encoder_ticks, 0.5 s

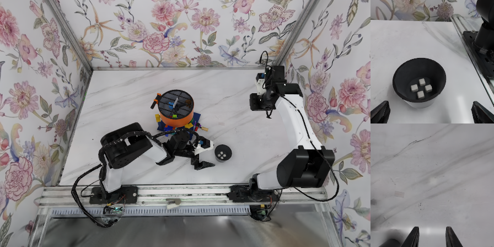R joints -2 81 76 -60 -2 -3, 333 -311 203, 43 1 -90, 2 -100 0, 30. L joints -58 113 39 52 32 11, 161 -122 61, -4 -94 -33, -100 4 2, 93. Camera -159 4 903, 50 -1 -87, -1 -100 0
2021,2971,2918,1371,2031,2015,30,1383,3332,2490,2637,2413,2174,93

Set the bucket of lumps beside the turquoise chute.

2021,2971,2918,1367,2032,2019,30,1388,3403,2489,2765,2396,2157,93
